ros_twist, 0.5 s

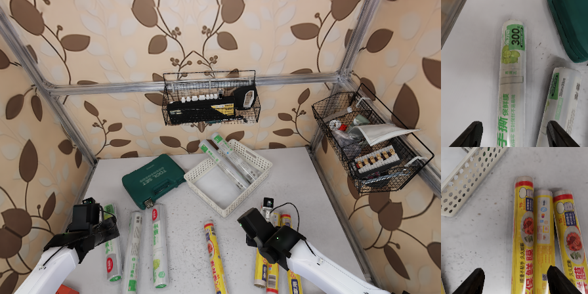R 259 -202 128, 57 -12 -81, -24 -97 -3, 65. L 308 342 119, 53 19 -83, 35 -94 0, 65. Camera -55 -57 869, 70 -3 -72, -7 -100 -2

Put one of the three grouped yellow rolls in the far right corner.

right_twist: {linear: {x: 0.000, y: -0.001, z: 0.000}, angular: {x: -0.02, y: 0.00, z: -0.01}}
right_gripper: {position: 0.066}
left_twist: {linear: {x: 0.000, y: 0.000, z: 0.000}, angular: {x: 0.00, y: 0.00, z: 0.00}}
left_gripper: {position: 0.065}
